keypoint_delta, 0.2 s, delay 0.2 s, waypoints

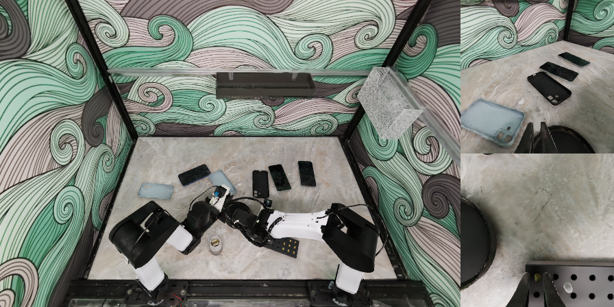R 121 879 350, 13 90 41, 95 1 -32, 15. L 1 791 445, 60 21 77, 79 0 -62, 10. Camera 908, 0 77 64, 100 0 0

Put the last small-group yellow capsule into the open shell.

R500500499510499496486499504 L500499500496502503504502497
